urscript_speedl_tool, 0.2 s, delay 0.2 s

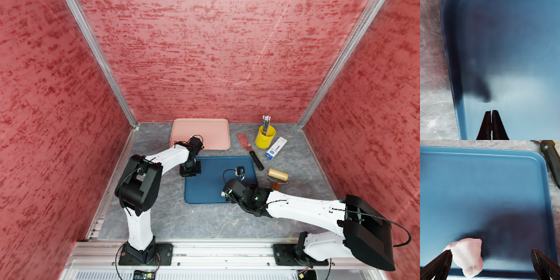R 137 717 298, -3 78 63, 100 -2 8, 88. L -84 764 389, 6 100 6, 100 -6 7, 0. Camera 797, 1 77 63, 100 -1 0

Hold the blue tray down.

speedl(in_tool([-0.016, -0.030, -0.004, 0.02, -0.06, -0.01]), a=5) # right
rq_move(0) # right
speedl(in_tool([0.000, 0.002, 0.018, 0.00, -0.01, -0.01]), a=5) # left
rq_move(255) # left
